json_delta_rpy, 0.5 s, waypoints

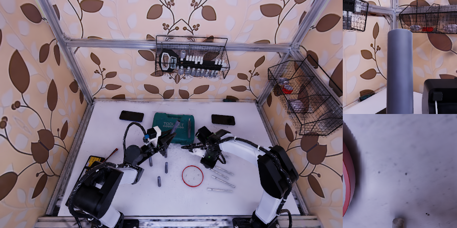R 274 -124 40, -1 -2 -100, 85 -52 0, 23. L 319 64 256, 52 -82 26, -85 -53 1, 13. Camera -107 92 909, 63 -3 -77, -2 -100 3

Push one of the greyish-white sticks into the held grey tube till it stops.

{"right": {"position": {"x": 0.7, "y": 1.9, "z": -22.2}, "rotation": {"roll": 0.4, "pitch": -0.3, "yaw": -0.5}, "grip": 0.25}, "left": {"position": {"x": -0.3, "y": -0.6, "z": -0.4}, "grip": 0.00}}
